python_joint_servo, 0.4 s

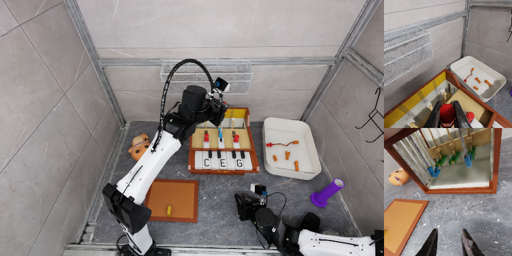R joints 63 70 14 32 32 36, 226 -64 113, 83 44 -33, 32 -88 -36, 31. L joints -29 98 112 -31 13 7, 427 26 429, 70 -65 -29, -69 -72 -4, 17. Camera -102 92 877, 67 7 -73, 8 -100 -2
right.servo_j([1.098, 1.221, 0.246, 0.560, 0.565, 0.632])
right.gripper.move(0.031)
left.servo_j([-0.504, 1.717, 1.957, -0.549, 0.226, 0.124])
left.gripper.move(0.017)

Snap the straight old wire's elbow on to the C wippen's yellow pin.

right.gripper.move(0.032)
left.servo_j([-0.508, 1.730, 1.944, -0.554, 0.215, 0.119])
left.gripper.move(0.000)
